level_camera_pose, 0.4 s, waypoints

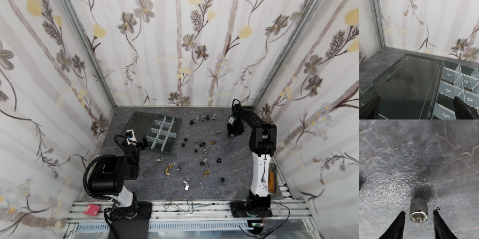R 383 873 580, 0 100 -4, 100 0 -2, 35. L -250 775 499, -11 16 98, 98 -12 13, 93. Camera 907, 1 77 63, 100 -2 0
R596718395500600496600500498035 L438694375489516598598488513093

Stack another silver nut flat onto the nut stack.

R591703395500600496600500499036 L437694375
